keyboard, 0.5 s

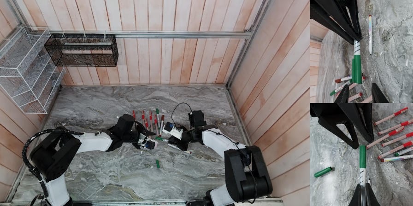R 80 797 418, -67 72 20, 30 2 95, 9. L -9 803 440, 81 53 24, -24 68 -69, 35. Camera 878, 0 77 64, 100 0 0

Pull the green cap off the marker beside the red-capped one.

R> x9
